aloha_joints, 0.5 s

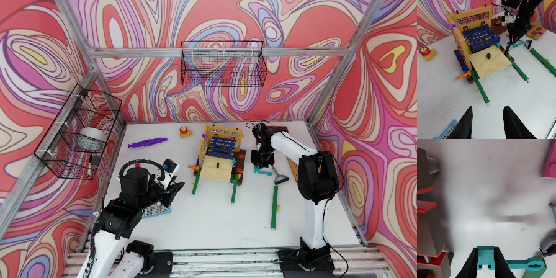R joints 17 121 95 -62 -3 27, 389 -179 63, 2 7 -100, -18 -98 -7, 19. L joints -18 39 45 -40 21 13, 215 171 258, 64 -57 -52, -66 -75 1, 33. Camera -119 63 905, 63 -1 -77, -2 -100 -1
[-0.307, 0.680, 0.792, -0.699, 0.366, 0.230, 0.36, 0.296, 2.105, 1.650, -1.088, -0.055, 0.464, 0.21]

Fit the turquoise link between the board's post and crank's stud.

[-0.307, 0.680, 0.792, -0.699, 0.366, 0.230, 0.37, 0.223, 1.873, 1.338, -0.691, -0.317, 0.660, 0.00]
